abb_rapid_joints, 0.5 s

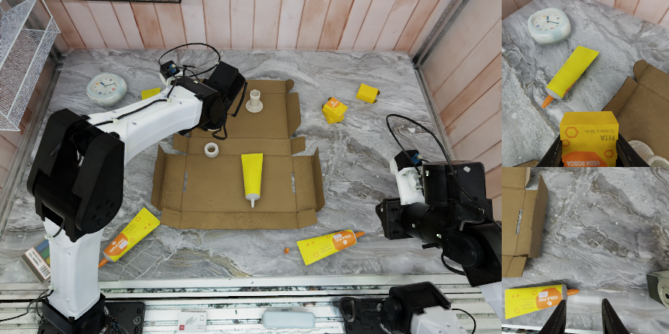R joints 7 41 40 -58 2 1, 189 -284 139, 50 4 -87, 9 -100 1, 34. L joints -32 124 96 -44 -46 -64, 462 157 94, 56 50 -66, 64 -76 -4, 42. Camera -5 8 702, 45 -3 -89, -2 -100 3
T_ROB_R: MoveAbsJ [7.3,41.4,40.2,-58.2,1.8,1.5], vmax, fine, tool0;
T_ROB_R: g_MoveTo 33.8;
T_ROB_L: MoveAbsJ [-32.4,123.9,95.7,-44.1,-46.4,-63.6], vmax, fine, tool0;
T_ROB_L: g_MoveTo 42.1;

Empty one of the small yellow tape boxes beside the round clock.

T_ROB_R: g_MoveTo 34.4;
T_ROB_L: MoveAbsJ [-31.6,123.0,95.1,-42.3,-45.3,-62.5], vmax, fine, tool0;
T_ROB_L: g_MoveTo 40.9;
